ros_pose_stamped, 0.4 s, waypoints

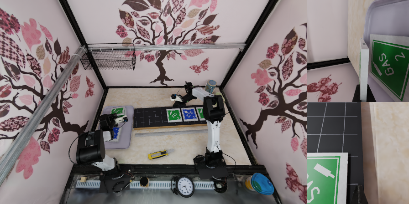R 439 -155 64, 4 70 -71, 100 -5 1, 0. L 393 323 83, 90 -10 -41, -42 -3 -91, 5. Camera -148 54 902, 61 -4 -79, -10 -99 -3
right_pose: {position: {x: 0.4389, y: -0.1547, z: 0.0637}, orientation: {x: -0.669, y: -0.640, z: -0.277, w: 0.258}}
right_gripper: {position: 0.0000}
left_pose: {position: {x: 0.3928, y: 0.3227, z: 0.0831}, orientation: {x: -0.584, y: 0.605, z: -0.416, w: 0.346}}
left_gripper: {position: 0.0055}

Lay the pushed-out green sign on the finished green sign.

right_pose: {position: {x: 0.4386, y: -0.1547, z: 0.0636}, orientation: {x: -0.669, y: -0.640, z: -0.277, w: 0.258}}
left_pose: {position: {x: 0.3924, y: 0.3216, z: 0.0631}, orientation: {x: -0.582, y: 0.608, z: -0.417, w: 0.343}}
left_gripper: {position: 0.0000}
